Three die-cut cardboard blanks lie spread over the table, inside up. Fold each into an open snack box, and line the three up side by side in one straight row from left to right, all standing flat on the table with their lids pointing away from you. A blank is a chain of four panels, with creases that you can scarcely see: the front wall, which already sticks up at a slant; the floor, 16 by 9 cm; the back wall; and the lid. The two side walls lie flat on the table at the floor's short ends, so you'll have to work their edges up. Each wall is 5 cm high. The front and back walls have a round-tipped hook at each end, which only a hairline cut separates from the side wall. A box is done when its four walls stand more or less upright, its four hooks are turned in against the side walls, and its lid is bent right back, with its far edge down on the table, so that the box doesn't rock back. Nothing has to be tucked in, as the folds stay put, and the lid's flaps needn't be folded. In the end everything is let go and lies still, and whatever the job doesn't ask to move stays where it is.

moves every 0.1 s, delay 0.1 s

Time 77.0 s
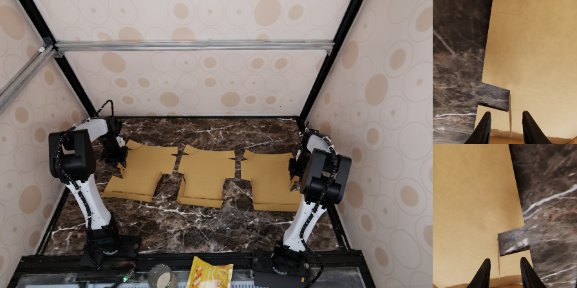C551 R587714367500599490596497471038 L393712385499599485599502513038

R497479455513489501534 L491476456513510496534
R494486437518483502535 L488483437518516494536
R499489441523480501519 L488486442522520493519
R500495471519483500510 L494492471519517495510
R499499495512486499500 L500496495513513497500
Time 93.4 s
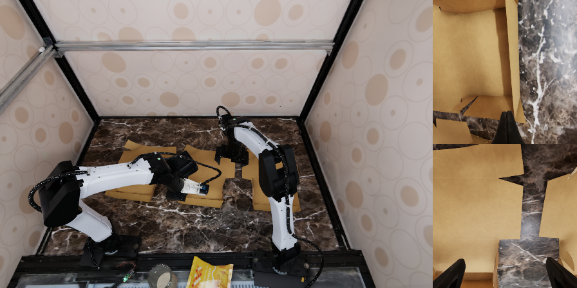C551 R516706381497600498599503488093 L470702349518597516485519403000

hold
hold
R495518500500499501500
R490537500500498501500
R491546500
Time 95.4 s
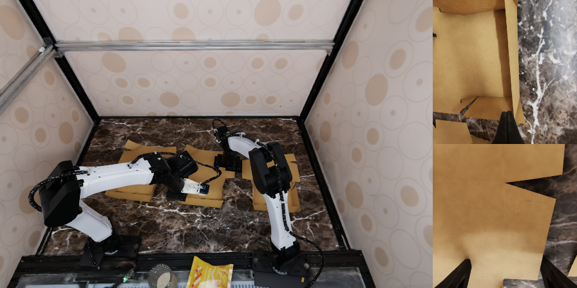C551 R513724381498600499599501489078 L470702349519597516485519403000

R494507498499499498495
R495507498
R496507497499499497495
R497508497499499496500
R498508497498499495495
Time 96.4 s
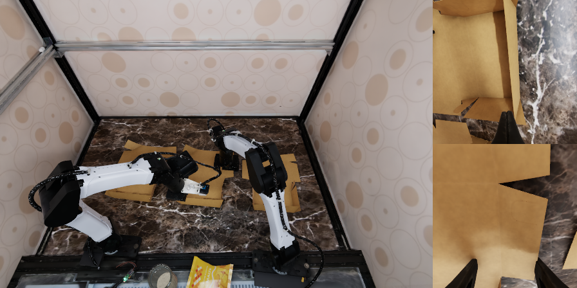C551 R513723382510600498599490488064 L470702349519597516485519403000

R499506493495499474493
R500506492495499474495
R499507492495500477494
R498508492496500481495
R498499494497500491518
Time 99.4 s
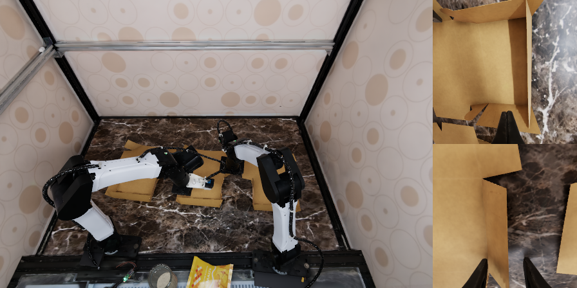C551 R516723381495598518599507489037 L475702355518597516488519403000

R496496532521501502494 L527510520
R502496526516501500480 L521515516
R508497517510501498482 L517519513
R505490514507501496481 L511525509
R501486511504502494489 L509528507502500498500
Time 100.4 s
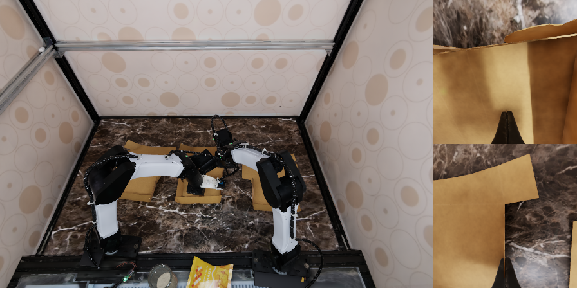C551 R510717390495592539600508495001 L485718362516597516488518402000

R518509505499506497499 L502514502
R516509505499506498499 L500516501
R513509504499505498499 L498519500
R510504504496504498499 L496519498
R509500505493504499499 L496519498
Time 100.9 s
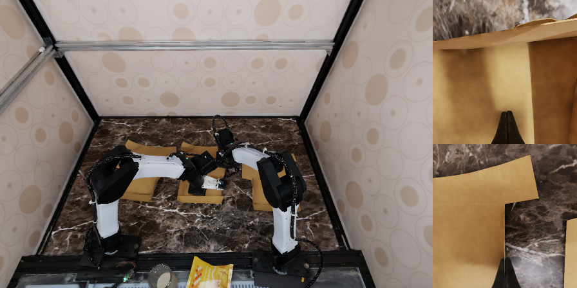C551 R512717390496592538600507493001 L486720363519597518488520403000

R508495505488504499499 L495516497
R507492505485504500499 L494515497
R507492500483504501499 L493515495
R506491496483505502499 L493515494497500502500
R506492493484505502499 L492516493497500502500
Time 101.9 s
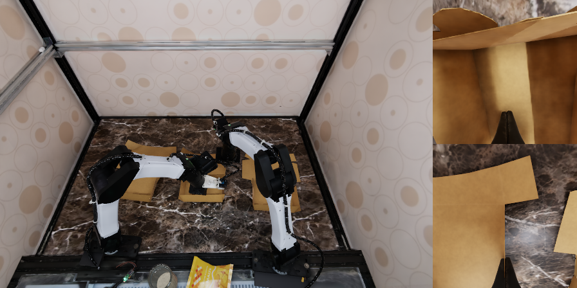C551 R512712382496600503600504492001 L487720365521596520489523403000

R506502496490505501499 L491518492496501503500
R506501497493505500499 L492518491496501503500
R506501498495505500499 L491518492496501503500
R506501498495504500499 L492518492496501503500
R506501499496504500517 L491509492496501503500
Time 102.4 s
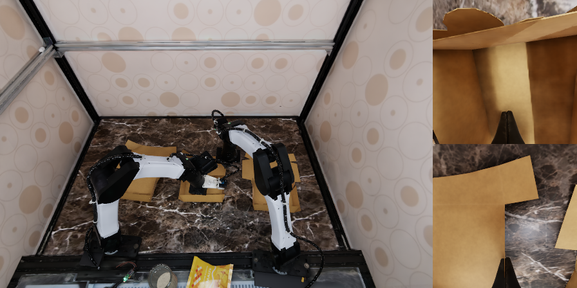C551 R512712381495600497599505491001 L487720365521596520489523403000

R506500499496504500517 L491501492496501503500
R505489499497504499525 L490483491496501503500
R502481499498502499513 L491464491497501502500
R499471499498501499518 L493444493
R500464498498500499512 L493430493
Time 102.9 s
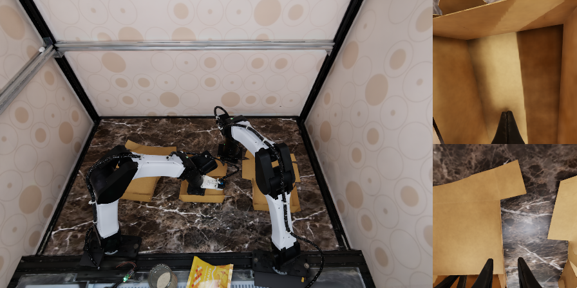C551 R513706382495600495599505487032 L485717363516597517488519403000

R525476494498499499520 L491435491
R552492489498498498514 L488447489
R580502486498496498521 L510475482495496498500
R592497490502494499514 L535494476493491494500
R596493496506491500520 L563504470491485488500
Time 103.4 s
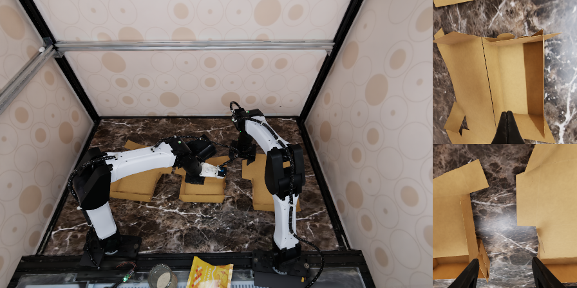C551 R530700379495599490598503482065 L487696363520596519492521403000

R597495498508488500514 L582510467489481485500
R595500498507486499519 L592507470488477482500
R593505497506485498512 L595500474488474479500
R584521497506485497506 L589506477489475479500
R577537498506485497500 L582517479489477481500
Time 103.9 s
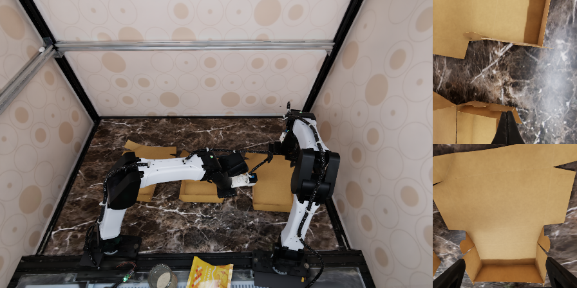C551 R571699377493600494598506483093 L519700350531594514514510402000

R548535501504486497500 L553517488491483487500
R523526506503488498500 L529510496494489491500
R504516509503489498500 L512498501497494494500
R498511507502491498500 L509492504499496494500
R497511505501493499500 L507492503500498495500
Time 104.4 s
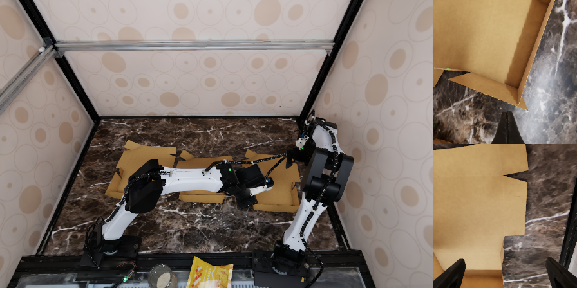C551 R589705376495600498599505490093 L534707344538592513530500405000

R496510504500495499500 L507492503501499495500
R497509503500496499500 L506493503501500496500
R499507502 L504495502
R501505500 L501496501
R501502500 L500497500
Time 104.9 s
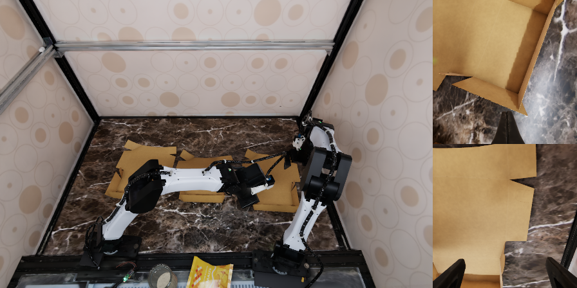C551 R588707377496600498600504496093 L536706345541590513532500405000

L499498499
L499498499
L499498499
L499498499
L499498499
L498498499
L498498500
L498499499
L498500500
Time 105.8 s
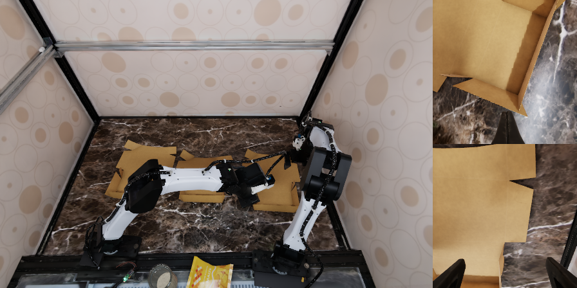C551 R588708377497600498600503496093 L536705345542590514532499405000

L498501499
L499502500
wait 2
R499516498
R499532497500501500500
R499539498
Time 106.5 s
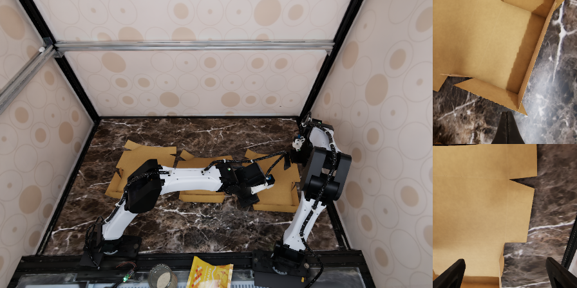C551 R588710376496600497600504496093 L536705345542590514532500405000

R502535505
R504523511505501498500
R504514512505501498500
R502510510505501498500
R501509508504501499500
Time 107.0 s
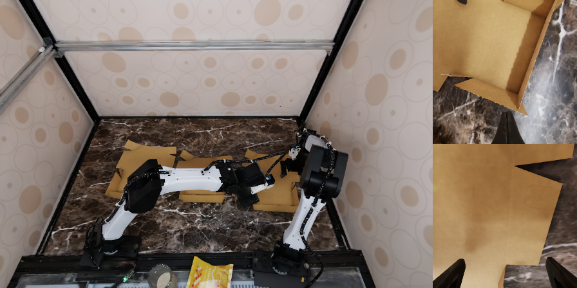C551 R587722374495600495600504495093 L536705345542590514532500405000

R499508506
R499507507
R499504506
R499505506
R495505506502500500490
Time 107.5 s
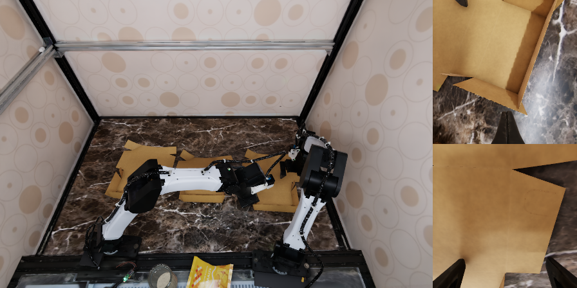C551 R587724374496600496600504495093 L536705345542590513532500405000

R491505505502500500490
R490505505502500500490
R488505504502500500495
R489505504502500500494
R490506504
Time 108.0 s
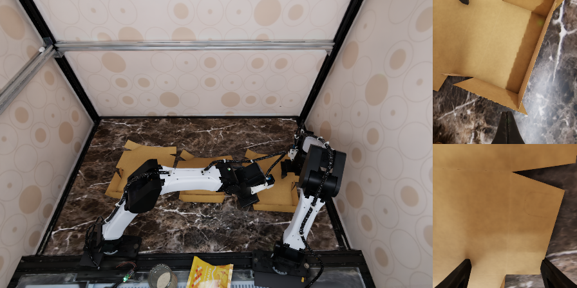C551 R587724375499600496600500494079 L536705345542590513532500405000

R491507504502500499493
R491507504502500499494
R492508503501499499494
R493508503501499499500
R494509503501499498493
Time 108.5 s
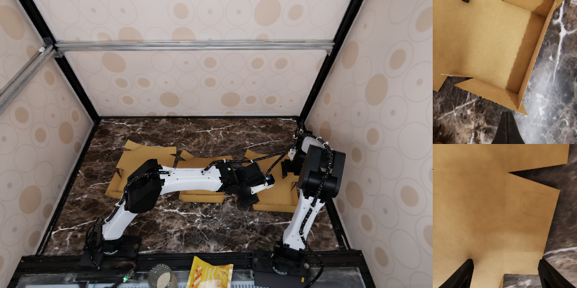C551 R588724375503600497600497494073 L536705345542590513532500405000

R494509502501499497495
R493509501500499493494
R493509500499499490495
R493508500499499484492
R492506500499500480494
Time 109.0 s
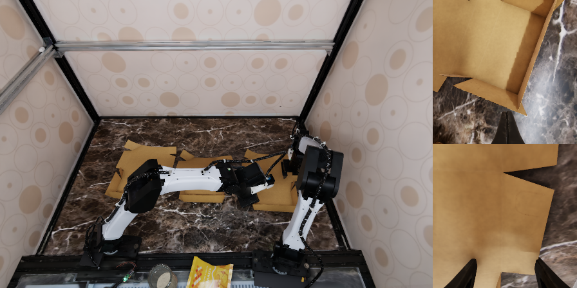C551 R588723375513599497599487495065 L536705345542590513532500405000

R492506500498500478492
R492506501498500478494
R491508501499501482493
R491509501500501486500
R492499503500501497518
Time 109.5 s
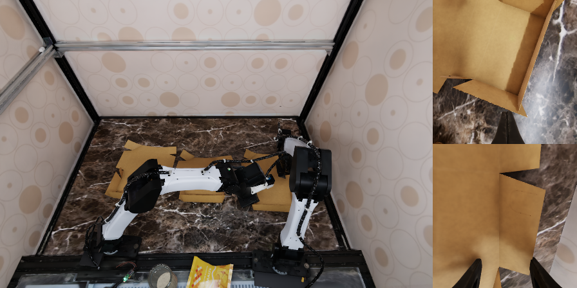C551 R588721375543590495590457497055 L536705345542590513532500405000

R494489504501501506520
R493493505502501519520
R494498505503501527509
R499500505503501530500
R499502504504499532500
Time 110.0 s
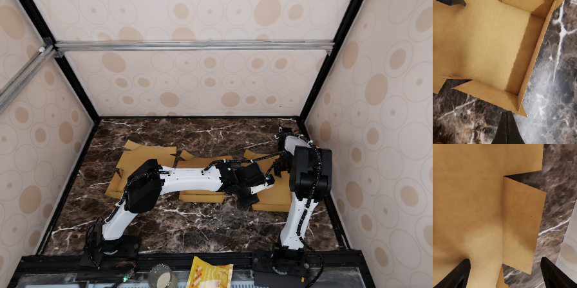C551 R587720376533594495594467494081 L536705345542590513532500405000

R494502505503497523500
R491501505502496515500
R492498505502496508500
R494495507503497505500
R498494507503498502500
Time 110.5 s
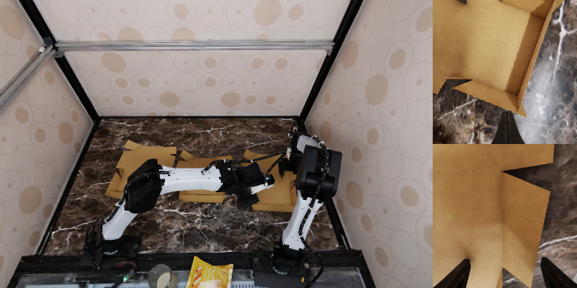C551 R587722375512599495599488493081 L536705345542590513532500405000

R499494507502499501500
R500495506
R500496504
hold
hold
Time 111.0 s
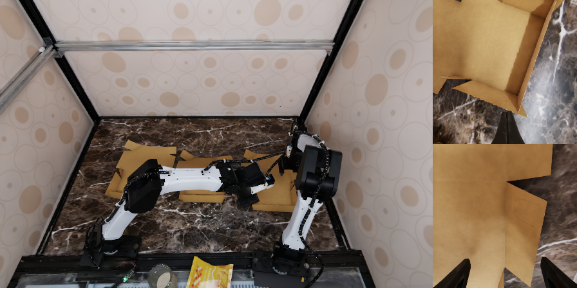C551 R586721377510599497599490494081 L536705345542590513532500405000

hold
hold
R505500505508501507486 L492495507499498502500
R510500511515503514486 L483490515498496505500
R511501516523503517476 L491490516499496504500
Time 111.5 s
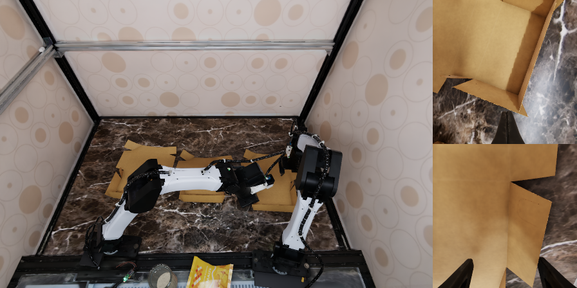C551 R586721377507600499600493494071 L535705345540590513532499405000

R512499519528504516483 L504489513500497502500
R505495524531501510473 L522495509
R502492530532499504481 L531508508
R500493528527498501485 L532519508499500504500
R500494526523498500494 L527524506498500505500
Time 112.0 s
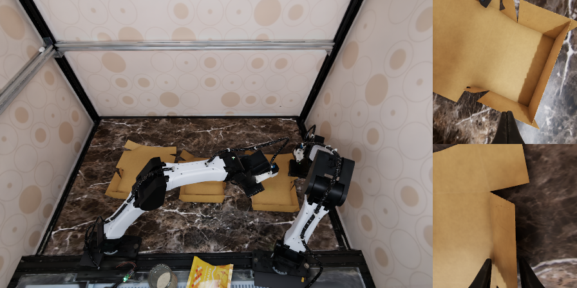C551 R589724379492597522599511489032 L542700353542590515536499407000

R506495521517498499480 L520526503498500505500
R512496515512499498482 L515528502499500505500
R500500500500500500500 L500500500500500500500
R500500500500500500508 L500500500
R500500498499501500509 L499494499
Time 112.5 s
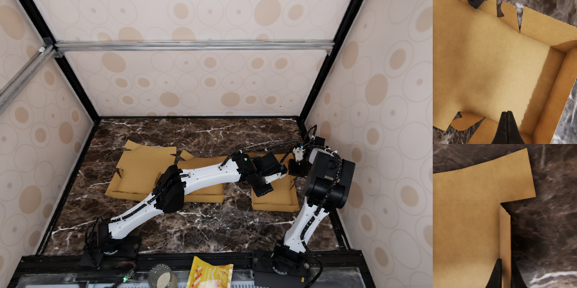C551 R588724382489595530599514492012 L549709356538591514536499407000

R502499500500501500505 L508483500501500495500
R503499501 L508483500502500495500
R512497510507501497491 L508484499501501496540
R521495519513502494491 L507488497501501497540
R514489518512502493486 L508489497501501497496
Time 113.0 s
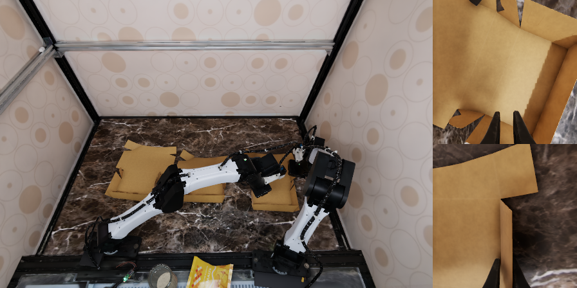C551 R588724382489595530599514492012 L549707356540591514536499407027

R505483514510501493490 L506498496501501499473
R495483509506502492500 L504503496500500501474
R488481509506502491500 L504507495500501502488
R488483507505503493500 L507521496
R493486505505505495499 L508536497499501504500
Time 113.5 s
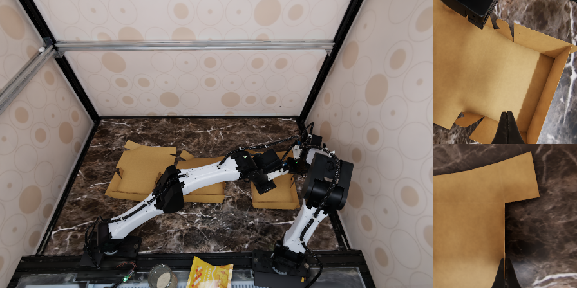C551 R585721385494594535599509495001 L553702357544588516536499407000

R500490502504508497499 L509544498499500504500
R500492501504509497499 L509546498499500504500
R500492503505507497499 L508535498
R502491505505505498499 L507524498
R504487506502504498499 L505516497
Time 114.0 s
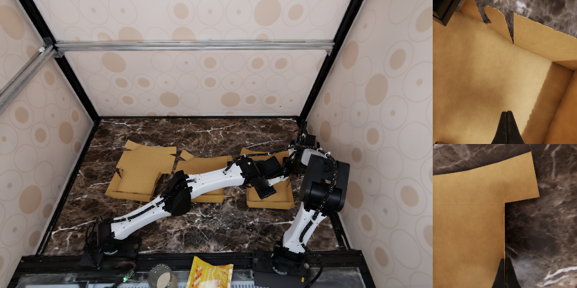C551 R583721384497594534599507491001 L555715358541590515535499407000

R505482506499503498499 L505514497
R505478505494503499499 L505509497
R503479502490503500499 L506506497
R502485493485503501499 L504507497
R500489487482503501499 L501509495
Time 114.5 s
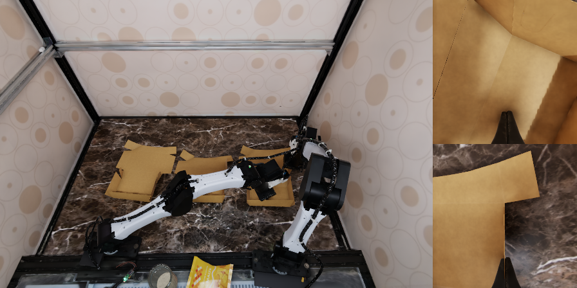C551 R583715385497596527599506490001 L556720358541590515536499407000

R499491483482503501499 L500508494
R498492480483503501499 L500507494
R498496478484503501499 L499508494
R498499477484503501499 L498508494
R499502480485502500499 L498508494
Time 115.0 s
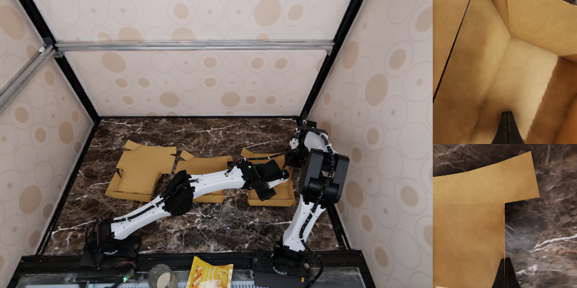C551 R583711381496600508599505488001 L556720359543589516536500407000

R499504482486502500499 L498508494
R498503486489501500499 L498507494
R498502490493501500499 L498506494
R497500492495501500499 L497506495
R497500494496501500499 L497506495
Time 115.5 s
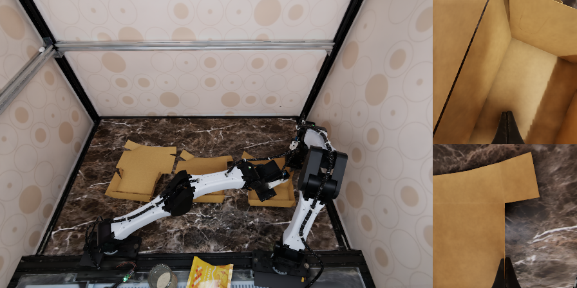C551 R584712377496600497599504487001 L557720358543589516536500407000

R497500494497501500517 L497505495
R497499495497502501517 L497505495
R497487496498502501525 L498504496
R498475498499502500513 L499501498
R499463499500501500518 L499491498
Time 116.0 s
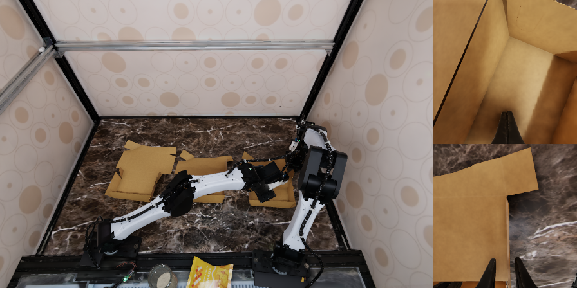C551 R583711376496600494599504487026 L556721358542589516535500406000

R498456497500501500512 L499482498
R498466495499501500506 L492464496
R498477493 L488449499
R497488492 L476436499
R498491494 L474413501502498495500
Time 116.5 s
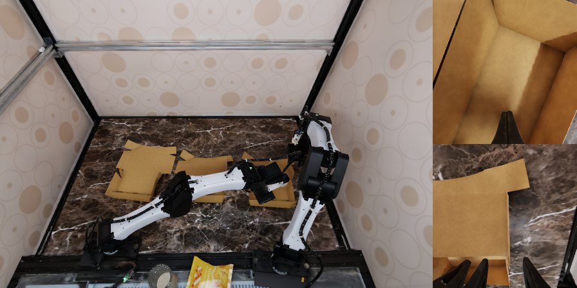C551 R583701376495600493599504487041 L552718353536593512534499406000

R499491498 L477399502503498492500
R500491499 L479400502504498491500
R476491497504496501495 L480421503503499493500
R452493494506490503495 L481439503502499496500
R429496491507484506492 L466461512499494497514
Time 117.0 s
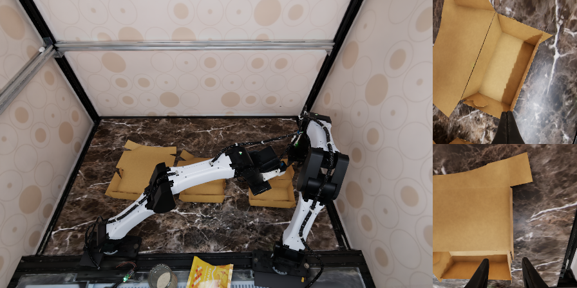C551 R580699374495600493599504488038 L543691350538592513534499406000

R421500493508482508494 L450475521497490498511
R419503495510482508491 L435484527495486498519
R417504496511482509494 L440479540497483492510
R410504496512481509492 L442480543497482490517
R406503498513481510494 L441485541497482491512
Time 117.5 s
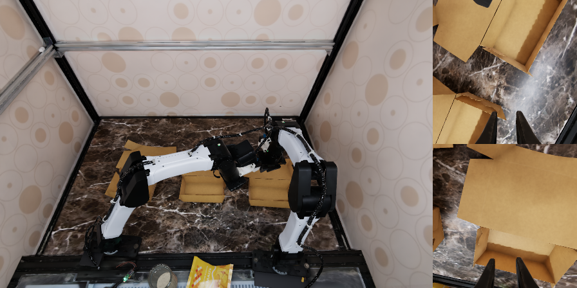C551 R547698367489599498598512518024 L517692353527596507546494411024

R401504497514481510491 L436488539496482493517
R431504499510488508494 L462486531500487492511
R457502497505493507500 L490484530504491490506
R479500495501496506500 L514484530508494489500
R485501492499495505500 L519486529509495488500
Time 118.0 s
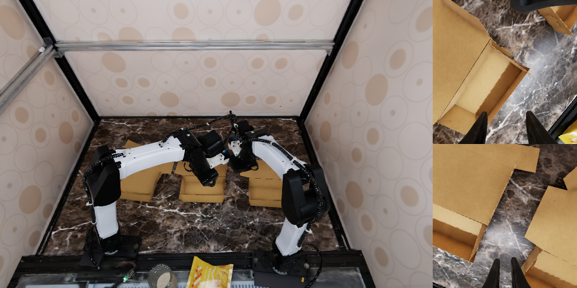C551 R523699368483598510593512535015 L493692356522598499558486420043

R485501492499494505500 L519486529509495489500
R485501492499494505500 L518486529509495489500
R485501492499494505500 L518486529509495489500
R485501492499494505500 L518486529509495489500
R485501492499494505485 L505487525509495489511
R485501492499494505485 L492489522509495489511
R485501492499494505500 L473492529507490491512
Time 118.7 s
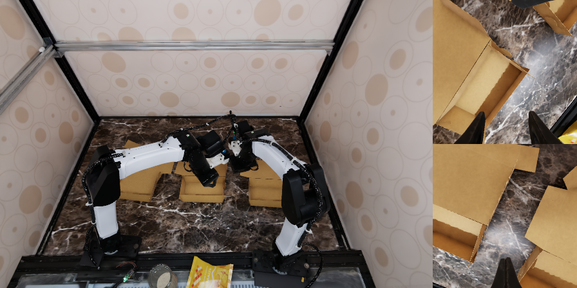C551 R522699368483598510593513535001 L492693356524597500558486420051

R490501495500496504500 L458492536505486493507
R499502499 L449492542503484494510
R502502503 L444494542502483496506
R479501499504494501500 L438498541501484497510
R455499494506489503500 L433500540500484498507
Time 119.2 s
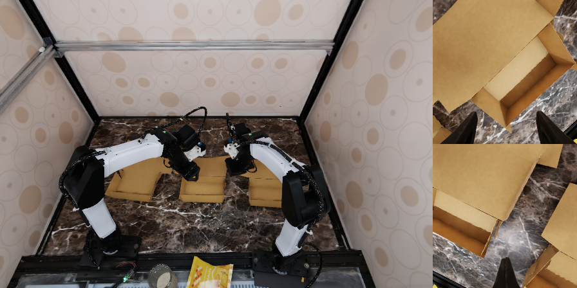C551 R518699364478597507590518539000 L471696366523597502574484435068

R429498487509484505500 L426501540499483499510
R417497485510482506500 L422500540499482500507
R410497487512483507500 L418498538499483501510
R405498490513483507500 L417497536498483502506
R399498494515483507500 L418498534498484503510
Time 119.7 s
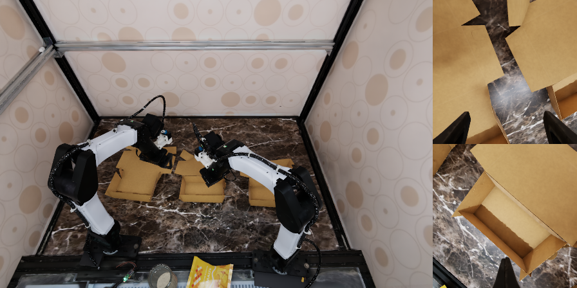C551 R490698355469595509573518565000 L439700380521598503590482461084

R397498495517484507500 L421498536497485503507
R401499496518485507500 L426504535498486504505
R406501497518487507500 L429509534498486504500
R414508499517488506500 L433519530499487505500
R419514500517489505500 L435524530499487505500
